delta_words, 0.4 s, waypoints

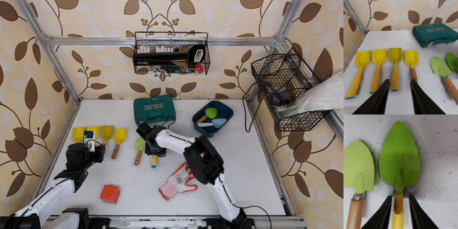R -89 869 478, -7 96 27, 100 7 0, 35. L -357 773 456, 5 51 86, 100 0 -6, 46. Camera 889, -1 76 64, 100 1 0

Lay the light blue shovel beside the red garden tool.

R right 22 up 98 away 9 cw 8 tipleft 1 open 1 L right 0 tipaway 0 open 1
